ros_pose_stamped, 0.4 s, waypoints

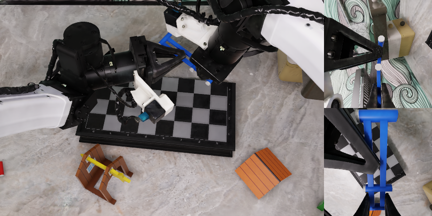R 358 -85 211, 22 21 -95, 79 -61 5, 21. L 386 -33 215, 30 -95 -6, 16 12 -98, 4. Camera -24 -11 731, 50 1 -87, 1 -100 -1
right_pose: {position: {x: 0.3583, y: -0.0848, z: 0.2109}, orientation: {x: -0.884, y: -0.441, z: -0.148, w: 0.044}}
right_gripper: {position: 0.0212}
left_pose: {position: {x: 0.3858, y: -0.0331, z: 0.2148}, orientation: {x: -0.044, y: 0.728, z: -0.664, w: 0.167}}
left_gripper: {position: 0.0045}

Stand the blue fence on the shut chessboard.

right_pose: {position: {x: 0.3627, y: -0.0832, z: 0.2120}, orientation: {x: -0.847, y: -0.429, z: -0.293, w: 0.110}}
right_gripper: {position: 0.0000}
left_pose: {position: {x: 0.3859, y: -0.0315, z: 0.2187}, orientation: {x: -0.060, y: 0.706, z: -0.689, w: 0.150}}
left_gripper: {position: 0.0000}
